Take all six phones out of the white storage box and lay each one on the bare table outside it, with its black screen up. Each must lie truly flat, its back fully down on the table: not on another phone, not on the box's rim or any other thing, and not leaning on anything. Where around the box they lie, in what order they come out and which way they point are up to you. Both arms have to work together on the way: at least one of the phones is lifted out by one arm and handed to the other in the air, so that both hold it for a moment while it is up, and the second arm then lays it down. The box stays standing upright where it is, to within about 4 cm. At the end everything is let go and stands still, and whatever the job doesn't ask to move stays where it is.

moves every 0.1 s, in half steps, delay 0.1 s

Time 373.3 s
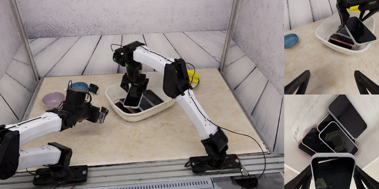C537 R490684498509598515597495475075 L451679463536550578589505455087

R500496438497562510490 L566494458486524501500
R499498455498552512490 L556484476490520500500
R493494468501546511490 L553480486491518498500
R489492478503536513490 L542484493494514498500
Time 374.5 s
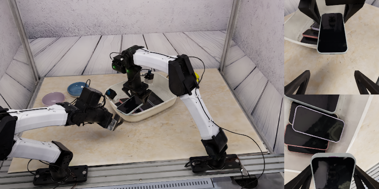C537 R493685483513599507576494435075 L468682454551562560576500435087

R490490500502502507490 L511472506505502494500
R490492500501502506490 L511476506505500494500
R492494501 L507484504
R494496501 L503492503
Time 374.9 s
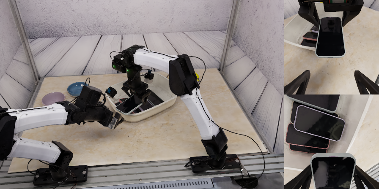C537 R492684483511599507576496435075 L469680455553560560575500434087

R496496502 L500494503
R497496503 L499494504
R497496503 L499496504
L497496503
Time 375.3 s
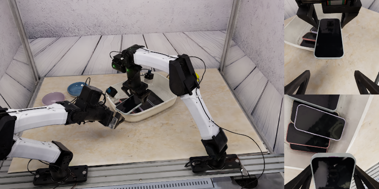C537 R492684483510599507576496435075 L469680455553559560575500434087

L499496502
hold
R503504500
R503504500
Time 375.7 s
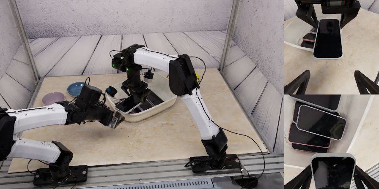C537 R492683483509599507576498435075 L469679455554559561575499434087

R503504500
R503504500
hold
R501504498 L504504517
L509508533497500500500
L518510544
L523510548
L521506528
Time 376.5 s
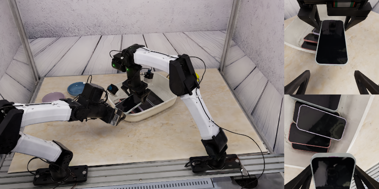C537 R492683483509599507576498435075 L471680460552560561577499436087

L521496525504506498500
L521494522504506498500
L521500522
L514504517
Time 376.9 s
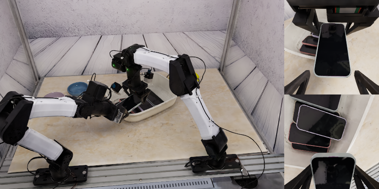C537 R492683483509599507576498435075 L474680464553560561576498435087

L513504513
L511504512
L511506515
L514506514
